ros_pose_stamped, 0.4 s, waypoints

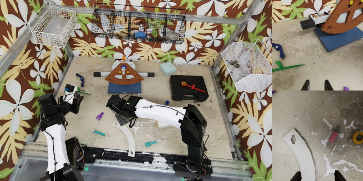R 192 66 102, 27 12 -95, 59 -81 6, 46. L 255 319 178, 86 -30 -41, -34 -94 -3, 23. Camera -158 2 876, 57 2 -82, 8 -100 3
right_pose: {position: {x: 0.1916, y: 0.0664, z: 0.1025}, orientation: {x: -0.939, y: -0.310, z: -0.151, w: 0.017}}
right_gripper: {position: 0.0459}
left_pose: {position: {x: 0.2551, y: 0.3187, z: 0.1784}, orientation: {x: 0.825, y: -0.153, z: 0.537, w: 0.084}}
left_gripper: {position: 0.0226}

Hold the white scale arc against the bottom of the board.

right_pose: {position: {x: 0.1553, y: 0.0539, z: 0.0731}, orientation: {x: -0.940, y: -0.337, z: -0.043, w: 0.000}}
right_gripper: {position: 0.0471}
left_pose: {position: {x: 0.2552, y: 0.3188, z: 0.1763}, orientation: {x: 0.827, y: -0.151, z: 0.535, w: 0.087}}
